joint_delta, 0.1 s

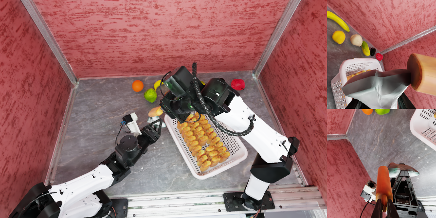R joints 53 103 127 -76 2 90, 268 31 336, 41 46 -79, -48 -62 -62, 5. L joints -46 63 24 34 -12 -63, 277 63 220, 82 -56 -10, -20 -45 87, 41. Camera -107 44 890, 56 -1 -83, -5 -100 -2

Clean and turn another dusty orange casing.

R478437455461491427495 L504498499508505501489
